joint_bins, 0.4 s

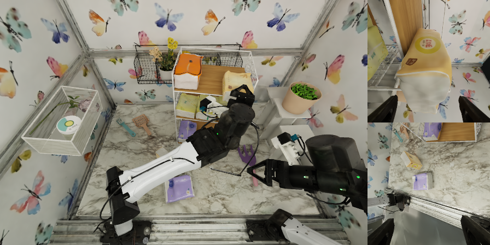R joints 33 51 87 -84 -15 39, 125 -174 333, 39 57 -72, 12 -81 -57, 89. L joints -65 107 112 -8 -41 -93, 337 -130 442, 92 -39 -3, 3 -1 100, 82. Camera -51 62 797, 63 0 -78, -1 -100 0

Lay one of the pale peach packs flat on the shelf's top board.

128 128 128 128 128 128 255 121 127 126 129 116 129 51
